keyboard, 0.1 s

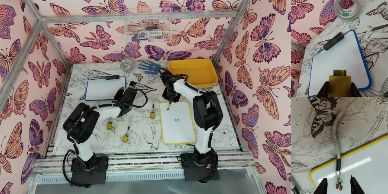R 158 907 521, 10 98 18, 91 -2 -40, 33. L -162 870 559, -29 46 84, 75 65 -10, 31. Camera 974, -1 86 51, 100 1 0

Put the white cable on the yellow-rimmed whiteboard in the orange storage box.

L> a7 f1 w11 k1 q2 l3 x31
